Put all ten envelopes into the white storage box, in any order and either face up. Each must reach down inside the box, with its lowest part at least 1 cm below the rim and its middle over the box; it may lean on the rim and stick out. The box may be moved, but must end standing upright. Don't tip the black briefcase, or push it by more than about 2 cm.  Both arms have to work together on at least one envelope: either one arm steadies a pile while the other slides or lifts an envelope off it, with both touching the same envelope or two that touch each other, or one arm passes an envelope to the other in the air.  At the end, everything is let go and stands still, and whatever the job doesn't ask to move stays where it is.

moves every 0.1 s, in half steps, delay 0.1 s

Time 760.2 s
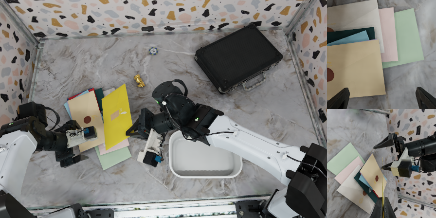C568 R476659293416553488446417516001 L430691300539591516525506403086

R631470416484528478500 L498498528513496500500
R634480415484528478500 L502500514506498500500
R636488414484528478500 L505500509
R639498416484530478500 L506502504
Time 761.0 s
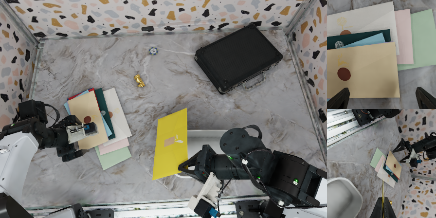C568 R512648268421561505444425535001 L430691303538590521527512404086

R643534429486536477500
R598540460487528479500
R563540486488522481500
R533540506491518484500
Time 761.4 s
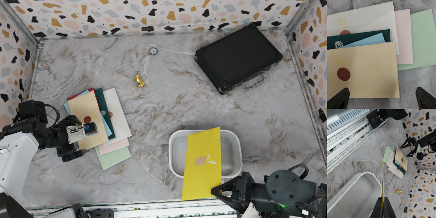C568 R529647256424564511446428542001 L430691303538590521527511404086

R523528505494510489500
R517522501496506493500
R515518500496504495500
R512514498
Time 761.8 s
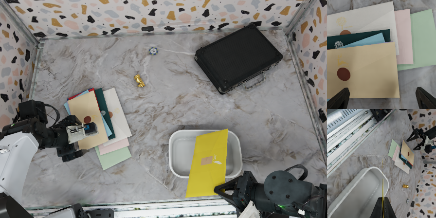C568 R532650257428569514444432548001 L430691303538590521527511404086

R508506499
R504500499
hold
hold
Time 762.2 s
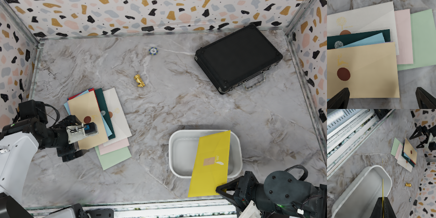C568 R533651257429569514444433549001 L430691303538590521527511404086

hold
R497530499499496503500 L496504508500492500500
R496560501497494505500 L493508517500482500500
R494582502497492505500 L493506517500482500500
R486578502497488511500 L492504515502488499500
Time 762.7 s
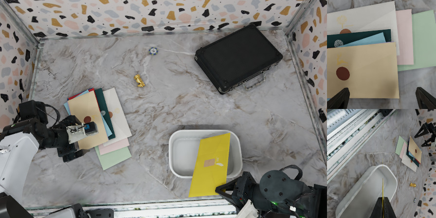C568 R534659257431571513443435551001 L430691304538590522530511405086

R479536498500488515534 L494502513503492501500
R479502498502488514534 L494502508
R478476497507490515521 L496502508
R482478495506492511500 L496502508
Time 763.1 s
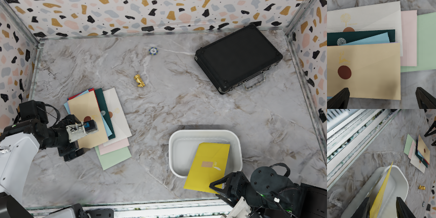C568 R534669258430570511444435551034 L430691304537590523533511406086

R486484496504492507500 L496500506
R491486497502494506500 L497502503
R512476492501494504500
R534466487
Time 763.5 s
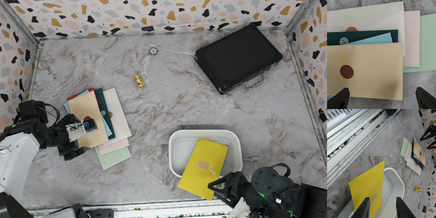C568 R533667258427568510444433549034 L430691305537590525534512407086

R551456484
R562456478
R525452492497496497500
R483442507493492498500
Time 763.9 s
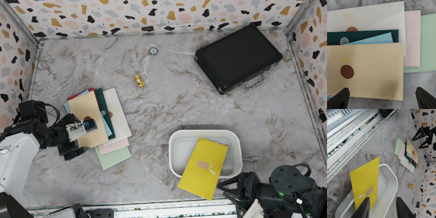C568 R539658258425564514448429548034 L429691305537590525534512407086

R435464533492488501500
R404492554491488505500
R389522567495490512500
R378530573500490519500
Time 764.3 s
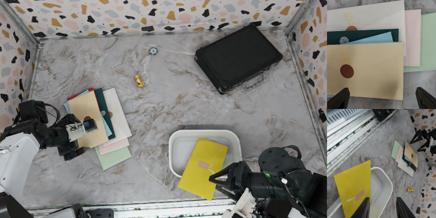C568 R529656263426567506444433549034 L429692305536590525534512407086

R375536576500492521500
R373534581503492522500
R371528583504492524500
R373526583502492527500
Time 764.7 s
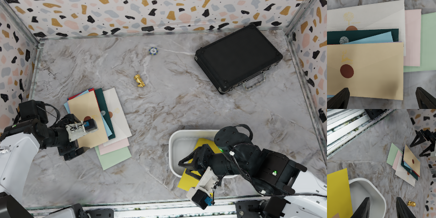C568 R508668276424565499443434549034 L429692305536590525534512407086

R372520585503492528500
R369512588505494530500
R369508588505494530500
R370512586503492528500
